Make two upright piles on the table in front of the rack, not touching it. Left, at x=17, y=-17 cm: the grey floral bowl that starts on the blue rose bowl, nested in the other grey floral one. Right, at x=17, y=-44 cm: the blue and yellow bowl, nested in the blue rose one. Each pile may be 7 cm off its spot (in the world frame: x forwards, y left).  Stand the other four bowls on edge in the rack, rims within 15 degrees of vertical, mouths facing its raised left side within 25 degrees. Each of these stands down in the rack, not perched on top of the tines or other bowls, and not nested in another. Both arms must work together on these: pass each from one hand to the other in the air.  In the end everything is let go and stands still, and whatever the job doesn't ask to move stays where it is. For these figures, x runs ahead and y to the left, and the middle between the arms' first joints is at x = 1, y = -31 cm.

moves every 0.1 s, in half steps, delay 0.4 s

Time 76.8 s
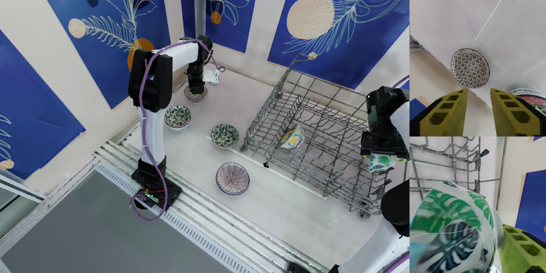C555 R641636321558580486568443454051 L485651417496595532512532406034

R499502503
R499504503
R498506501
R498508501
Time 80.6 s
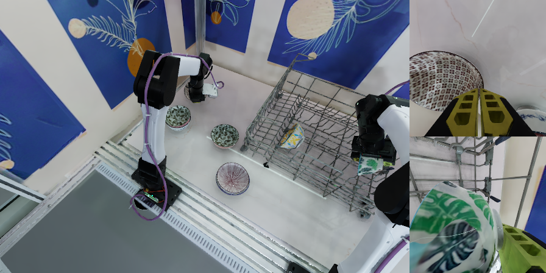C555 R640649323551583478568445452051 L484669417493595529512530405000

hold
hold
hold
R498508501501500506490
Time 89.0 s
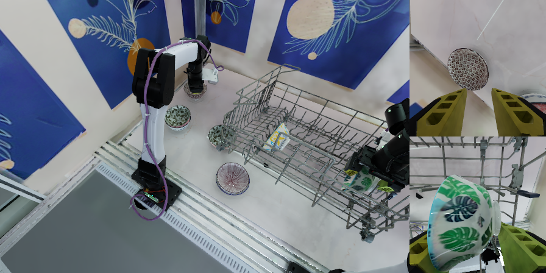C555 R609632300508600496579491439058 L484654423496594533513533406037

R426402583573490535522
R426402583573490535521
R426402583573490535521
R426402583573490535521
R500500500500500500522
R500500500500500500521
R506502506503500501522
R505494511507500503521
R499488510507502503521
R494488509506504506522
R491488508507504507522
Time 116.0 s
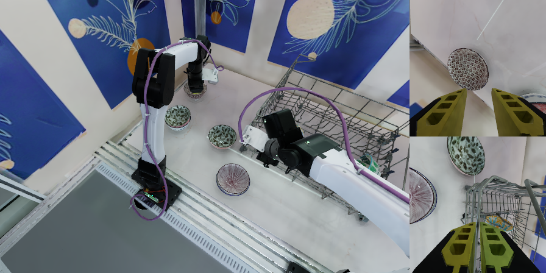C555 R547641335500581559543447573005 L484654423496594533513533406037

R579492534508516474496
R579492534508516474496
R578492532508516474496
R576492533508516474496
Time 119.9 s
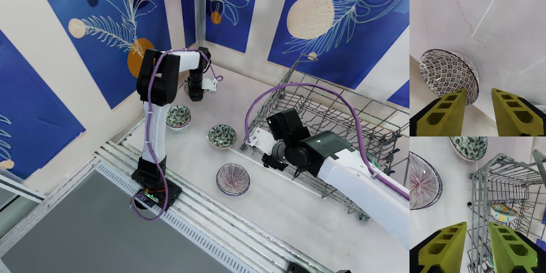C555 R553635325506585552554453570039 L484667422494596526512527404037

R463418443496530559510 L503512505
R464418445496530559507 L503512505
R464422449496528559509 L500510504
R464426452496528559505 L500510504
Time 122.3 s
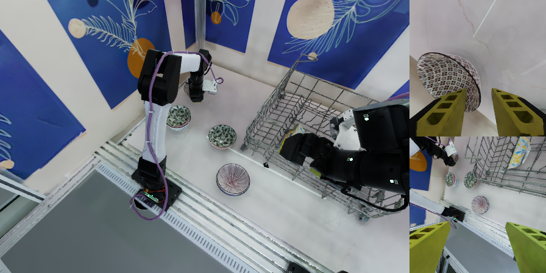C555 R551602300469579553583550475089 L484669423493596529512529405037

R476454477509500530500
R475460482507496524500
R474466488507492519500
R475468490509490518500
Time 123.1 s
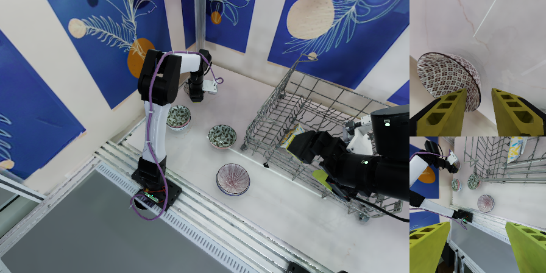C555 R551599298466576556574558466089 L484669423493596529512529405037

R486476497508494509500
R490484504506496506500
R495492508
R497494507
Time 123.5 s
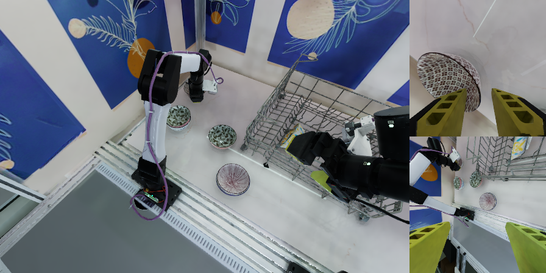C555 R549597296461573555572562469089 L484669423493596529512529405037

R499496506
hold
hold
R501504502
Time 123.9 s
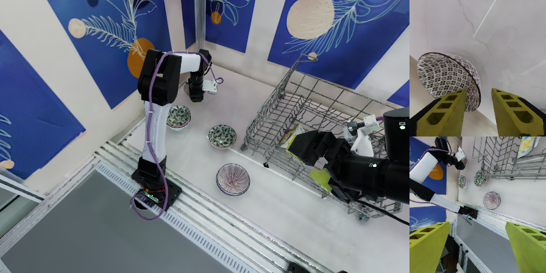C555 R548595296458571556571565471089 L484669423493596529512529405037

R501506502
R501506502
R501506502
R501504502
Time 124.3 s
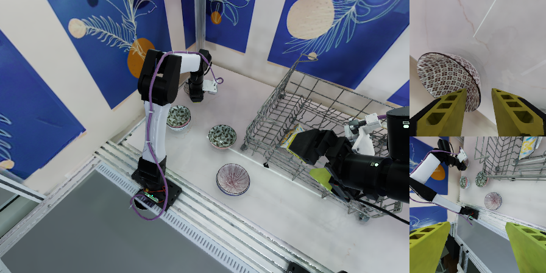C555 R548594296457570557570565472089 L484669423493596529512529405037

R501506502
R501504502
R503504501
hold
L500500500499500498472
L500500500499500498472
L500500500499500498485
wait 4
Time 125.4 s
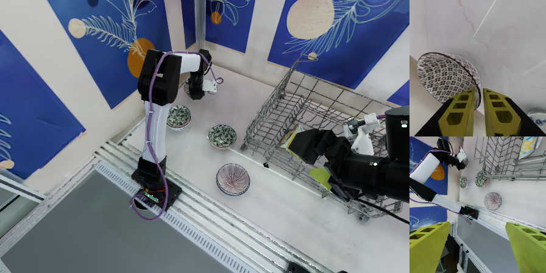C555 R548594296457570557570565472089 L484669423493596529512529405010

hold
L501498502500500500490
L503498501500500500490
hold
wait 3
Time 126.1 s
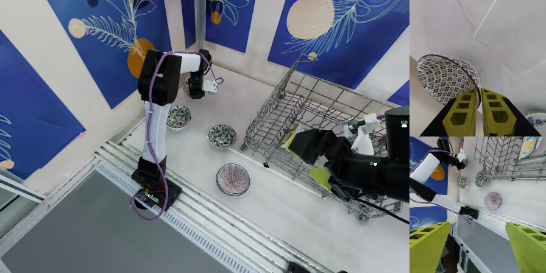C555 R548594296457570557570565472089 L484669423493596529511529405005

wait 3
L497486502498500501496
L495472503497500502496
L502446503497502499496
L509424506501506494496
L526414477506516487496
L540410443509526480496
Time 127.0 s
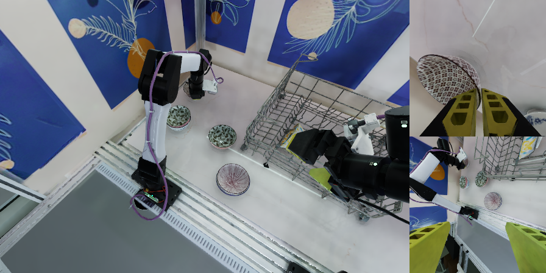C555 R548594296457570557570565472089 L484668422492596526511527404005

L543412417511532477496
L545408409515534474496
L547414415516534472496
L535436443514526477496
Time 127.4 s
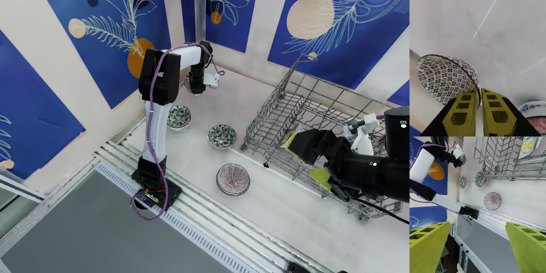C555 R548595296458571557570565472089 L486661422496596526509527404005

L534448444514526477496
L535448439514526477496
L538442425517530473496
L538438444518526475496
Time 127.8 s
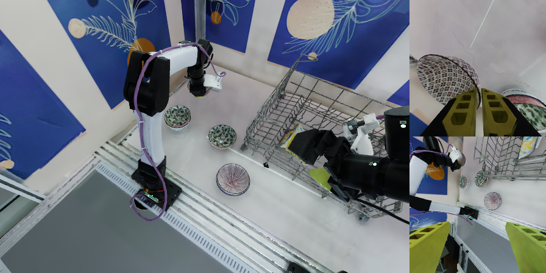C555 R548595296458571557570565472089 L490651407508596527499527404005

L539436445518528472496
L540440443518528472496
L541444426516532472496
L537448442517526473496
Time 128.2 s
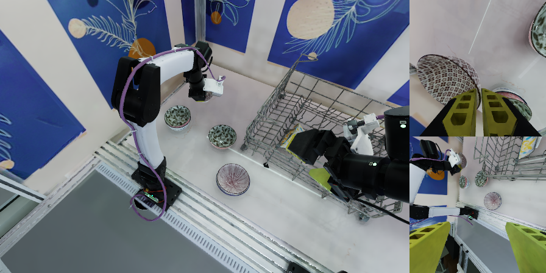C555 R548595296458571557570565472089 L493647396518595526491528404005

L540444443517528473496
L539448437516528472496
L544446422514532470496
L536454440515526474496
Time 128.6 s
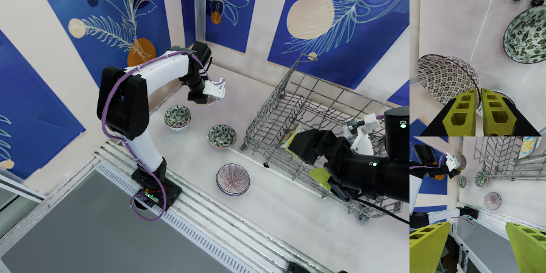C555 R548595296458571557571565472089 L497641387528592527484532407005

L537450438516528472496
L536454433513530471496
L541454421512532467496
L547446415515534463496
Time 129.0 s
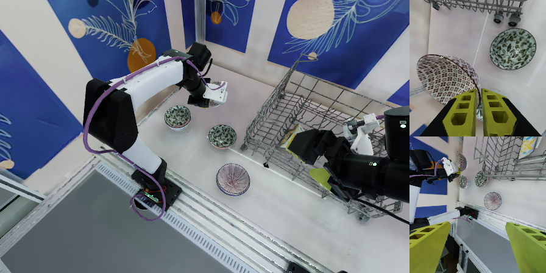C555 R548595296458571557571565472089 L501636377539588527477538410005

L547446412516534462496
L547448420516532465496
L551448422518532463496
L553446425518530461496
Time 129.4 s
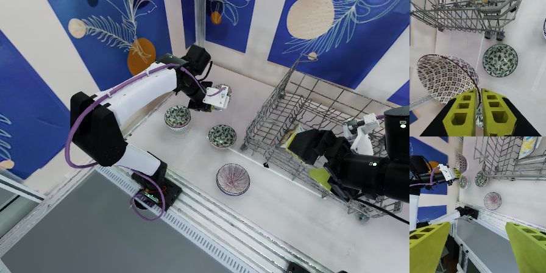C555 R548595296458571557571565472089 L504632367549584524471542414005

L552448431518526461496
L553444430517526459496
L556440431516528457496
L555442436517528459496
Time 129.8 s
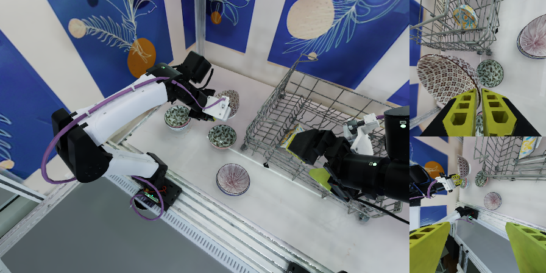C555 R548595296458571557571565472089 L508628353560578518461548421005

L552442435516526457496
L552442431515526456496
L550442429515526456496
L552436431516524453496
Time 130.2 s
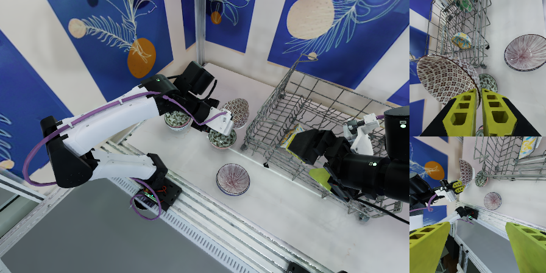C555 R548595296458571557571565472089 L513625340569572511455554429005

L555432436516520450496
L555428440516518450496
L545430466512510455496
L538436474511506456496
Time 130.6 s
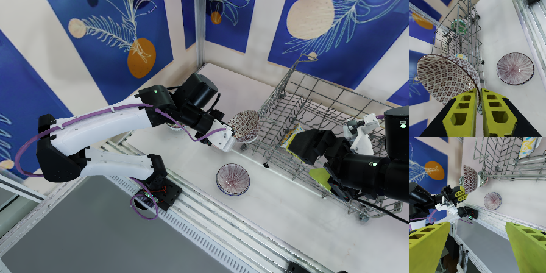C555 R548595296458571557571565472089 L518623326576565499448559439005

L532444476508504460496
L529450466508508463496
L527448467505508462496
L525444480505504462496
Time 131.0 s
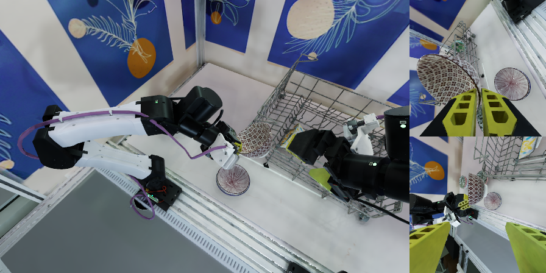C555 R548595296458571557571565472089 L523621316580559491446565447005

L525444487503502463496
L523442488503502463496
L523444488503502463496
L522444486501502464496
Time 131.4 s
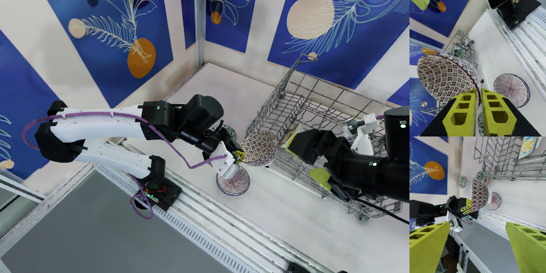C555 R548595296458571557571565472089 L524623310581557486444567452005

L522444486501502464496
L523442491501500464496
L521442496500498465496
L520442502500496465496
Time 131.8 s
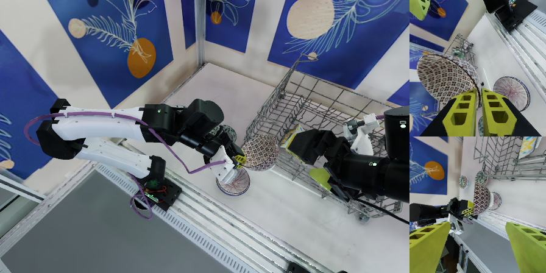C555 R548595296458571557571565472089 L524623307581556484443569454005

L519442505500496465496
L519442505501496467496
L518442503499498468496
L520442502499498468496
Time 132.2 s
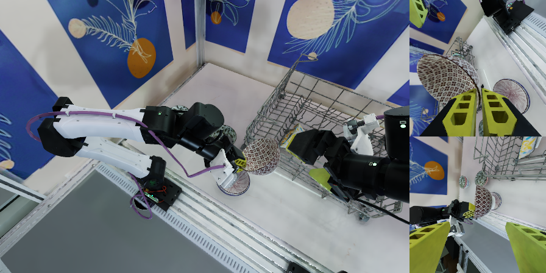C555 R548595296458571557571565472089 L524623305581556483443569456005

L522450501499498472496
L520460502499498479496
L517468501500500484496
L514474501500500488496
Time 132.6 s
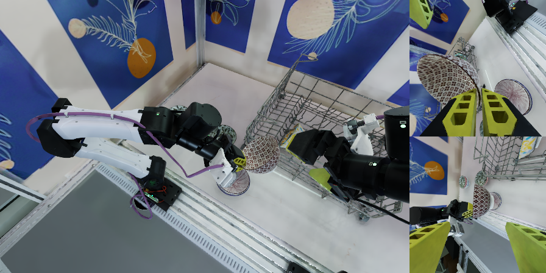C555 R548595296458571557571565472089 L524621306584551484448572455005

L509482499499500491496
L504490500
L503496501
hold
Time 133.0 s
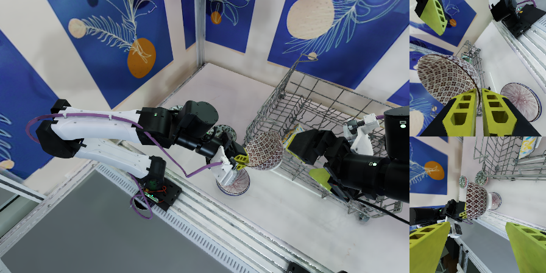C555 R548595296458571557571565472089 L526617306588545484453576455005

hold
L499504498
hold
hold
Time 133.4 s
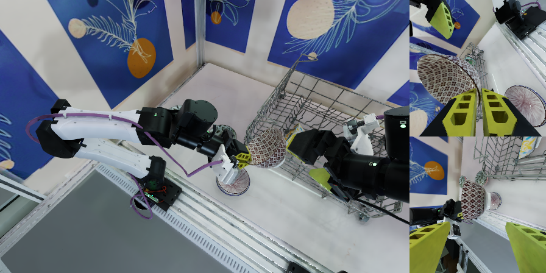C555 R548595296458571557571565472089 L527616306589542484456577455005

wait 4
R481510523501502502500
R465520547503504505500
R466518549504506507500
R472520557507506507500
R479518557512506509500
R475528562513506506500
R470530563511506507500
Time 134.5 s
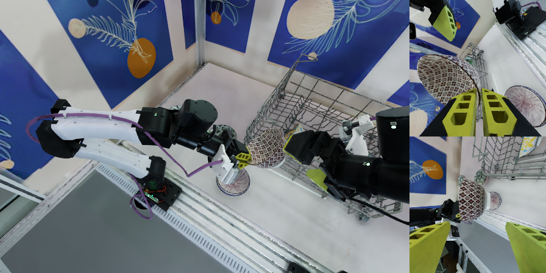C555 R545598298457572555571564471089 L527616306589542484456577454005

R475514555513506506500
R475512551510506505500
R475512543508504505500
R475518539505504504500
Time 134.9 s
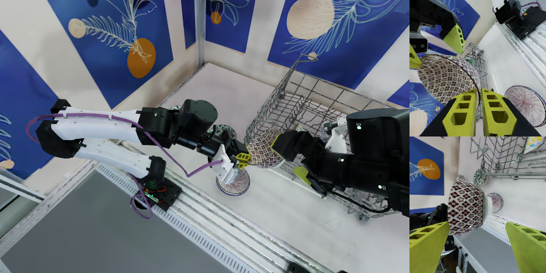C555 R543605303457571555570565470089 L527616306589542484455577454005

R478520537504504502500
R478516532504504502500
R481510530504504502500
R483504527504506502500
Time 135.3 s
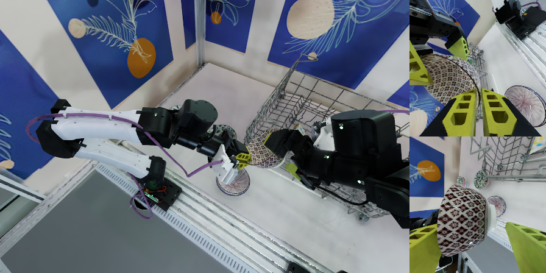C555 R541609307457570556570566471089 L527616306589542484455577454005

R485506526504506502500
R484510524
R484512524501504502500
R486510523
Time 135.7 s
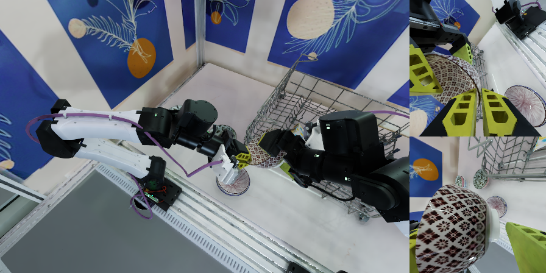C555 R539612309457571556570565471089 L527616306589542484455577454005

R486506523
R488500522504504502500
R488498519504504502500
R490500518504504502460
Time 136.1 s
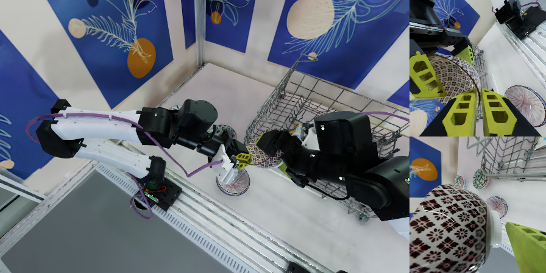C555 R538614310458572555570564470089 L527616306589542484455577454005

R490500518504504502460
R490500518504504502471
R492496514502504503479 L500494500
R494492513505504504480 L500492500
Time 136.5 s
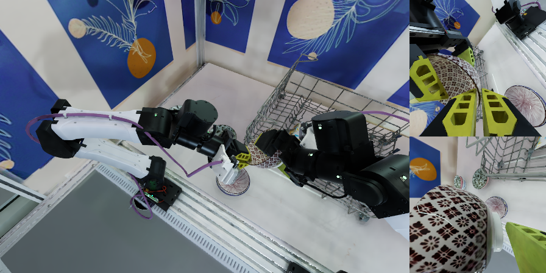C555 R538614310457572555570565470071 L527616306589543484455577454005

R494492513505502504480 L500492500
R493490511505502504490 L501490497
R493490511505502504490 L501490497
R495490510503502505490 L501490497
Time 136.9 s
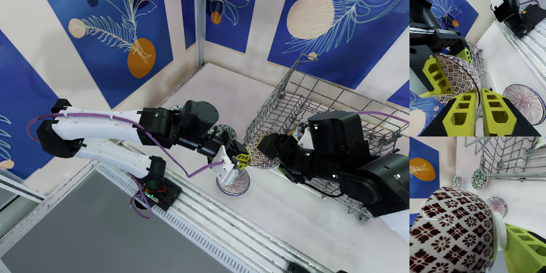C555 R538615311459572555571564469062 L527617306588544485454576454005

R494490509503500505490 L501490497
R494490509503500505490 L502490496
R494488506503500505490 L502490496
R494488506503500505490 L502490496
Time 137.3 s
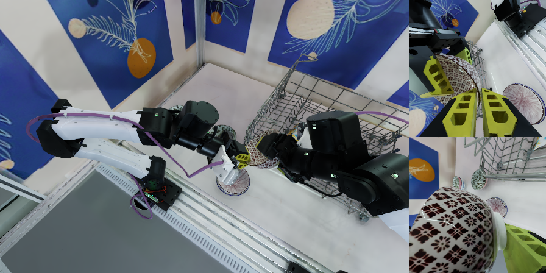C555 R538615311459573556571563469062 L527618306588545486454576454005

R496488505503500505490 L502490496
R497488507 L502490496
R496490505 L502490496
R496490505 L502490496
R495490503 L502490496
R495490503 L502490496
R495490503 L502490496
R495490503 L502490496
R495490503 L502492496
R495490503 L502492496
R495490503 L502492496
R495492503 L502492496
R495492503 L502492496501502497520
R495492503 L502492496501502497520
R496494500 L502498496500502500515
R510512482495496489490 L493534507503496517500
R518522475491496485490 L490550511503494524500
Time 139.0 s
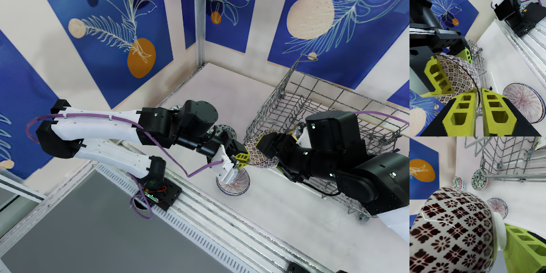C555 R537615312459572556569565468061 L527616306589543486456577454009

R520524476491498485490 L488552512503494524500
R520524476491498485490 L458542516502494527511
R518522475490498487490 L428530521501494528511
R517520478491498489490 L406522522501494528505
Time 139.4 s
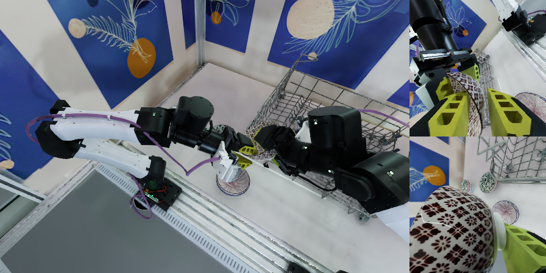C555 R535611315455565560564571472061 L529610305593533482463581454023

R515516482492500491490 L418518520499494522500
R537512496492504484490 L439538516492490529500
R566510511490508476490 L457558517485484533500
R582508523489510471490 L465568524481478538500
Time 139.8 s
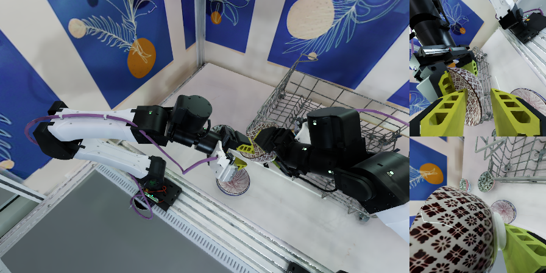C555 R535613314456568558567568471061 L523609307592536484461580454034

R593518532486512466490 L472564527477474535500
R590534529483508464490 L476560526476472533500
R587540524480508463490 L480558529478472532500
R590534525479508461490 L482562528477468535500
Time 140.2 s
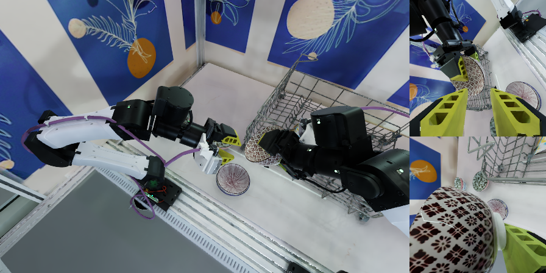C555 R542611314462572558572562469061 L517608308591538486460577451034

R591526526479508461490 L483564527475464539500
R588524528480508463490 L482564525475464539500
R591528526477508462490 L481564523475462539500
R594532522473508460490 L480566524475460539500
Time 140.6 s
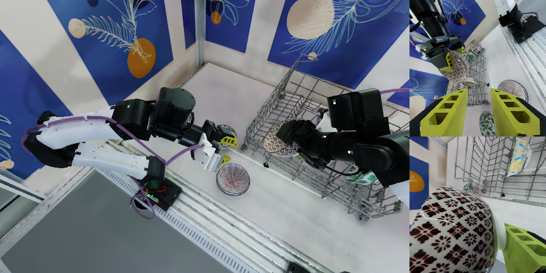C555 R556613320477580555579548462061 L516611310589544489459569441034

R584532519475508464490 L479562522475464536500
R588534514473510463490 L478562525475462536500
R594538508469510460490 L475562525475460539500
R586534506472510466490 L476556522477464535500
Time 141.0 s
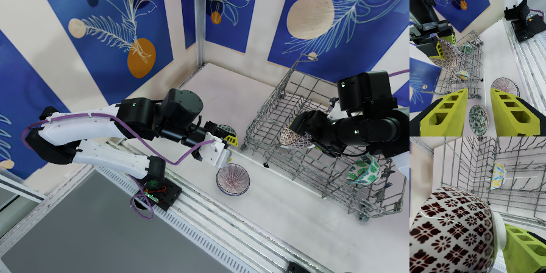C555 R568612326493585552584533457061 L517615311585552495461557428034

R591540503470510462490 L474558523476462538500
R595544498466512460490 L472560524475462539500
R583540498469510465490 L471556522478466537500
R589544497466512464490 L471558522478464537500
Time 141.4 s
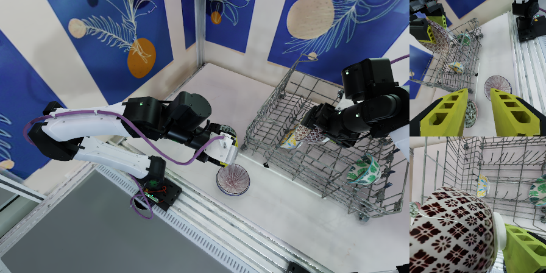C555 R580612331508589546586516452061 L518619313580560499466544417034

R595546491463512462490 L468560524475460539500
R583540489466512467490 L468554524480464536500
R590544487464512464490 L467554527478462537500
R595548482461512463490 L466554525476460538500
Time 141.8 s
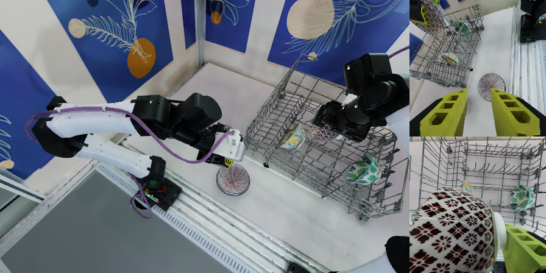C555 R591615333523590537586499449061 L518623314573568500471531410034

R585542481465512465490 L465550524478464537500
R589546481463512462490 L463554520475464539500
R593548480459514460490 L462556519473462540500
R577542481465512465490 L462550514476468538500
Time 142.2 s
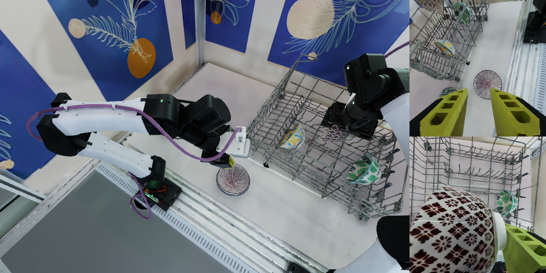C555 R602618334537589527583482447061 L519627316566575502482519404034

R582546478463512462490 L461552510475468539500
R579546475463512462490 L460548508472470538500
R574546476463512462490 L461546510474470537500
R557546479469510472490 L460552511468466540500
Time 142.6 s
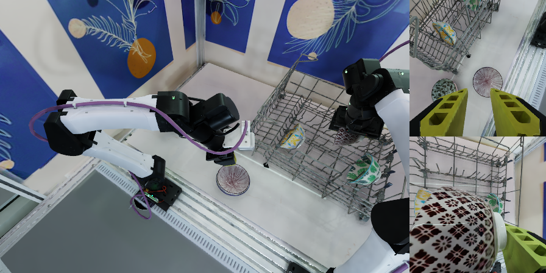C555 R613623335550585516577465446061 L520631319558581505495509400034

R537540480474508481490 L459554509465464543500
R525530480480506486490 L459556509462462545500
R521528480481506488490 L455554504463464544500
R519530481481506488490 L451548497468468540500
